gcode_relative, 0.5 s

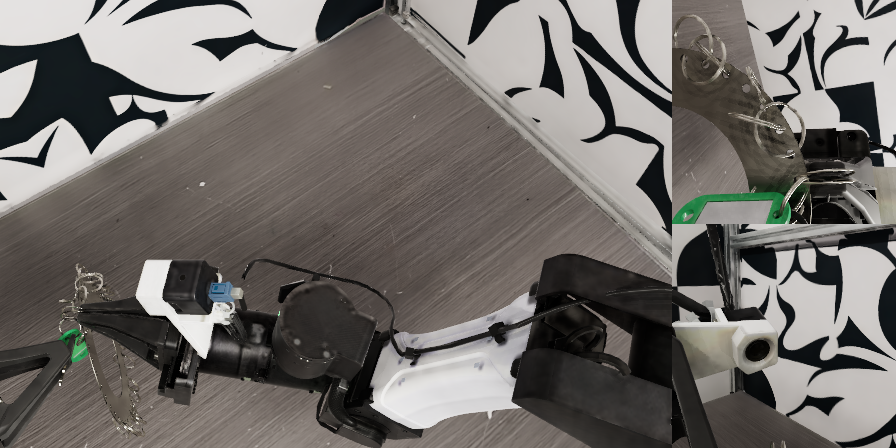R 425 27 238, 66 71 22, 73 -68 0, 3. L 417 75 228, 14 -97 -22, -21 -24 95, 17. Camera 136 -4 753, 41 -30 -86, -59 -81 0

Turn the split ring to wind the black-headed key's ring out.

T1 G91 G1 X0.5 Y0.0 Z0.0 A0.0 B0.0 C0.0 S0.0
T2 G91 G1 X8.3 Y6.1 Z15.0 A10.1 B-9.6 C-1.2 S9.5
